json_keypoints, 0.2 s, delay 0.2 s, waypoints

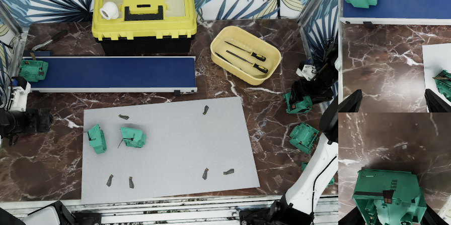R 388 -463 28, -12 12 -99, 1 -99 -12, 70. L 289 395 144, 42 -1 -91, 0 -100 1, 92. Camera -4 6 871, 39 -1 -92, -2 -100 0
{"right": {"points": [402.4, -477.6, 146.4, 386.9, -418.8, 33.5, 388.3, -508.2, 22.7]}, "left": {"points": [238.5, 396.2, 252.3, 289.0, 338.4, 144.4, 289.3, 450.7, 142.8]}}

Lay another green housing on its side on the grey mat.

{"right": {"points": [404.1, -478.3, 177.1, 390.0, -426.7, 63.0, 391.9, -503.0, 54.2]}, "left": {"points": [237.5, 396.0, 252.1, 288.7, 338.6, 144.1, 288.5, 451.1, 142.9]}}
